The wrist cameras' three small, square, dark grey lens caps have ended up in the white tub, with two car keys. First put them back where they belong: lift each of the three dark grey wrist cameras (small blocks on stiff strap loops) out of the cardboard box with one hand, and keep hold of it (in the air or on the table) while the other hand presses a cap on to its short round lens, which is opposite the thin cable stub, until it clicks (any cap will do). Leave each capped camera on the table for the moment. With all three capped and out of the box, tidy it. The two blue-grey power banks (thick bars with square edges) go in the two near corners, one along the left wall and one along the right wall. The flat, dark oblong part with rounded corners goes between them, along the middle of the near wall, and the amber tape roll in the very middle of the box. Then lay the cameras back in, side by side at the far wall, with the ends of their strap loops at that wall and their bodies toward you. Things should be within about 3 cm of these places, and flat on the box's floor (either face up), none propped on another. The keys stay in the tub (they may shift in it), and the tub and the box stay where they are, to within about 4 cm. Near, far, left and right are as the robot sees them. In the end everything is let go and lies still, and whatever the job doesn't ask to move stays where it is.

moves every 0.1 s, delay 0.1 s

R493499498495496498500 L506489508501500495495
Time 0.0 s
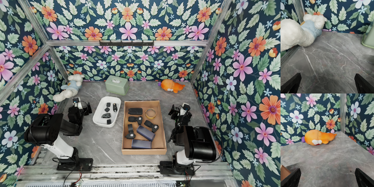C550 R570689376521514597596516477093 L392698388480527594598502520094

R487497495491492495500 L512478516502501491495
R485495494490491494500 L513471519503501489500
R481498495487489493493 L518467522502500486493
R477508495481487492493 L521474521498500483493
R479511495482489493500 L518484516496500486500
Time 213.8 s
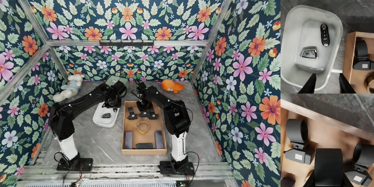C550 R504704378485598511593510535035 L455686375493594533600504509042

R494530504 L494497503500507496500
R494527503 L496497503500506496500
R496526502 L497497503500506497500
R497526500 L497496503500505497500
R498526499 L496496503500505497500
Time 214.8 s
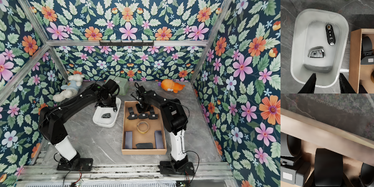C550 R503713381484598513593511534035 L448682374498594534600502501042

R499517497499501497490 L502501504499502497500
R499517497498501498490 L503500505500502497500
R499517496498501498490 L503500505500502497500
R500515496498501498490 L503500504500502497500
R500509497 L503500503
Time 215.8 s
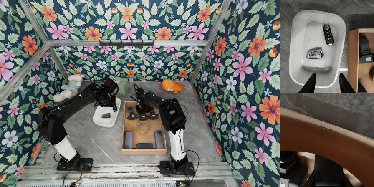C550 R503717380486598513594509533035 L449682375502594533600499498042

hold
hold
R500502500
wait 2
R500502500500500500514
R500502500500500500512
R500502500500500500511
R502500498
R502499496
R502499496
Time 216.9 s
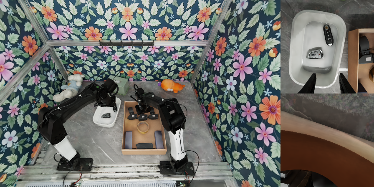C550 R502718381486598514594509533046 L449682375502594533600499498042

R503495496
R503491497
R503477497
R503462497
R519448496
R533437498
R547432497504499502500
R556431499506499502500
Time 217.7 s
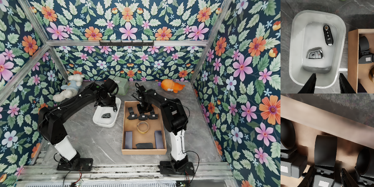C550 R508710378489599508595508532046 L449682375502594533600499498042

R553447497505497502500
R547463494504496502500
R543475492503495502500
R528483492503495502500
R528480493504495502500
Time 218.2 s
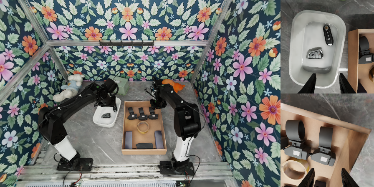C550 R530698377489599510595508529046 L449682375502594533600499498042

R531476495505495502500
R538472495506495502500
R530474497506496502500
R528474495505496502500
R528473494504495502500
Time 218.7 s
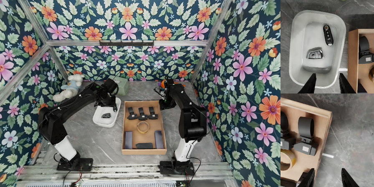C550 R544694376488599510595508529046 L449682375502594533600499498042

R532471494505495502500
R528470497506496501500
R522467500508496501500
R518467501508495501500
R516469501508496501500
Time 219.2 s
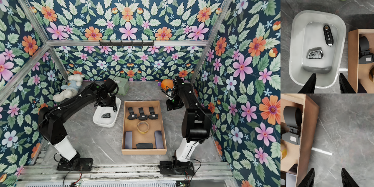C550 R555692373488599507595510530046 L449682375502594533600499499042

R516470500507497501500
R513471500507497501500
R510472501507496501500
R509474502508497501500
R508475501507497501500
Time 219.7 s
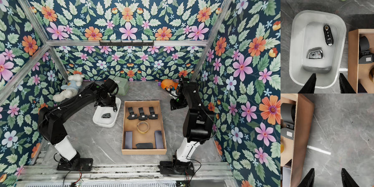C550 R560689372487599507595510531046 L449682375502594533600499499042

R508475502507498501500
R508474502508498501500
R505476503508498500500
R503479502507498500500
R501479503507498500500
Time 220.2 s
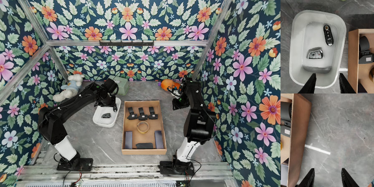C550 R563688372487599508595510531046 L449682375501594533600499499042

R501479503507498500500
R501479503507498500500
R501479504507498500500
R501481503507499500500
R500487502505499501500
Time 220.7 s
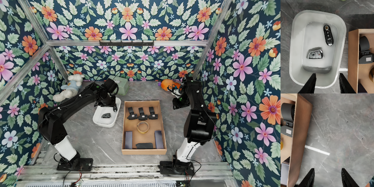C550 R563686372487599509594510532046 L449682375501594533600499499042

R499495500
hold
R500502501
R500502501
R500502501
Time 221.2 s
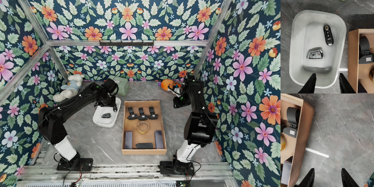C550 R563682373486598514594509534046 L449682375501594533600499499042

R500502501
R501502501
R500502501
R500502500
R500503500
R500503500
R500503500
R500502500
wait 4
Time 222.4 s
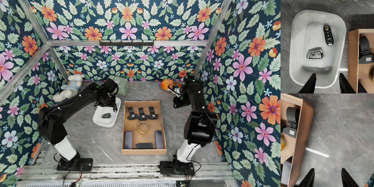C550 R563682373486598514594509534046 L449682375501594533600499499042

hold
hold
hold
hold
hold
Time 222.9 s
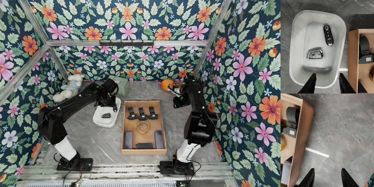C550 R563682373486598514594509534046 L449682375501594533600499499042

done
